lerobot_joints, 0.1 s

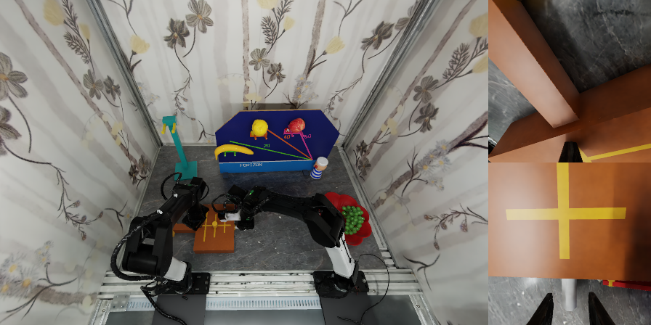R joints 56 123 94 -53 -9 -33, 220 79 44, -7 20 -98, 100 0 -7, 31. L joints -8 86 52 -61 4 -69, 214 263 64, -10 -4 -99, 86 -50 -6, 0. Camera -119 86 912, 63 -2 -78, -1 -100 1
{"right_j1.pos": 56.1, "right_j2.pos": 122.9, "right_j3.pos": 94.4, "right_j4.pos": -53.3, "right_j5.pos": -9.1, "right_j6.pos": -32.6, "right_grip.pos": 33, "left_j1.pos": -8.2, "left_j2.pos": 86.0, "left_j3.pos": 52.3, "left_j4.pos": -61.3, "left_j5.pos": 4.5, "left_j6.pos": -69.4, "left_grip.pos": 0}

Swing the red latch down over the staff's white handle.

{"right_j1.pos": 49.8, "right_j2.pos": 122.7, "right_j3.pos": 102.2, "right_j4.pos": -61.4, "right_j5.pos": -18.3, "right_j6.pos": -36.3, "right_grip.pos": 33, "left_j1.pos": -8.4, "left_j2.pos": 90.1, "left_j3.pos": 49.0, "left_j4.pos": -55.1, "left_j5.pos": 4.6, "left_j6.pos": -69.2, "left_grip.pos": 0}
